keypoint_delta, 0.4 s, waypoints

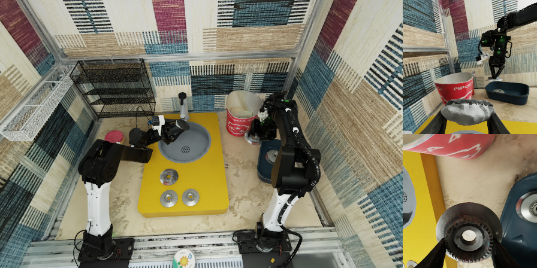R 229 674 548, -23 94 26, 96 27 -11, 53. L -106 616 568, 94 -26 23, 28 16 -95, 45. Camera 853, -2 77 64, 100 2 0

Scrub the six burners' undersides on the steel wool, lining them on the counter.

R411466511445451481382468503 L500500500499499505502501495
